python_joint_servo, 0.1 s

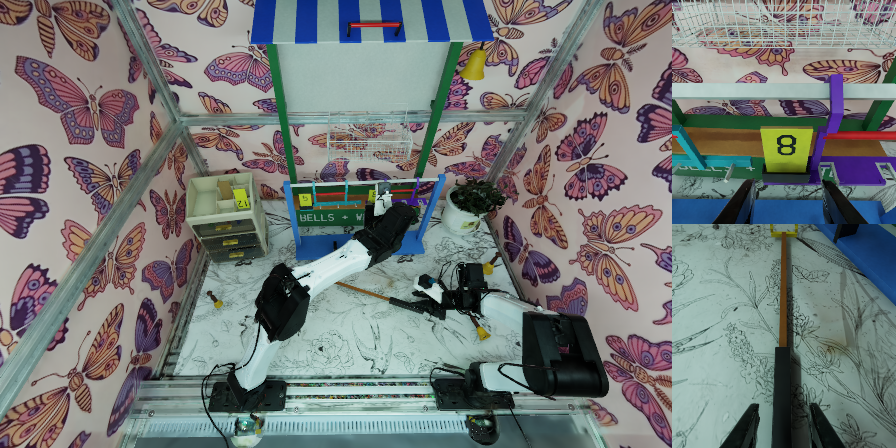R joints -2 81 28 -15 -50 -62, 251 -186 69, 28 76 -59, 94 -34 1, 30. L joints -52 123 108 -9 -52 -19, 465 -63 282, 97 5 -25, 6 -100 1, 41. Camera -115 62 903, 63 0 -78, -1 -100 -1
right.servo_j([-0.032, 1.406, 0.494, -0.256, -0.869, -1.081])
right.gripper.move(0.030)
left.servo_j([-0.906, 2.142, 1.892, -0.164, -0.904, -0.338])
left.gripper.move(0.041)

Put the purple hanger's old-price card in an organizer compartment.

left.servo_j([-0.896, 2.155, 1.909, -0.165, -0.890, -0.332])
left.gripper.move(0.042)
